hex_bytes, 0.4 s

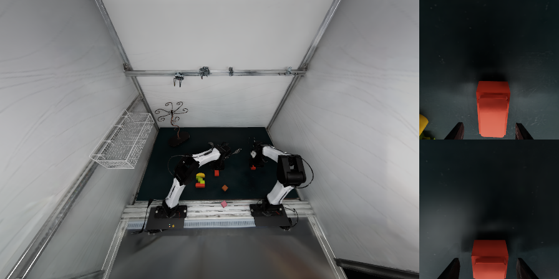R 356 860 439, -1 100 0, 100 1 -3, 55. L 56 842 402, -2 100 -2, 100 2 2, 53. Camera 886, 0 77 64, 100 0 0

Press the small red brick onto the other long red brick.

8017FE8178008008006758BD53C7A780281C7F56BF
